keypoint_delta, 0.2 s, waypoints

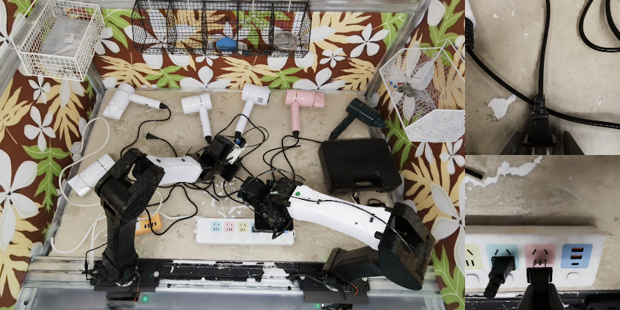R 109 820 245, 3 100 4, 100 -3 -2, 14. L 1 881 487, 43 78 46, 73 0 -68, 41. Camera 898, 0 86 52, 100 1 0

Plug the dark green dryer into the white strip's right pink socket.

R501504500514499500486500500 L500500500503501496496501503
